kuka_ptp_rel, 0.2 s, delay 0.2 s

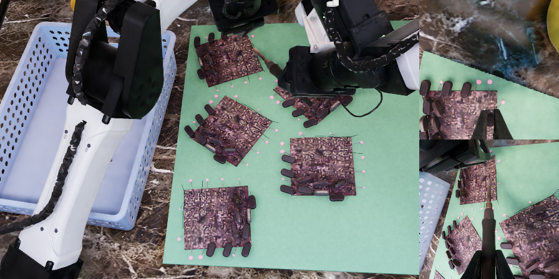R joints 35 104 60 -7 -13 29, 346 -11 75, 36 54 -76, 28 -84 -47, 15. L joints -30 147 132 -65 -10 -48, 483 70 40, 23 7 -97, 34 -94 1, 9. Camera -121 -3 736, 48 14 -87, 7 -99 -12

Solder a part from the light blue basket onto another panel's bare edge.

R: GRIP(0.0)
L: PTP_REL {A1 0.02, A2 -0.07, A3 -0.18, A4 0.08, A5 0.02, A6 0.03}
L: GRIP(5.5)
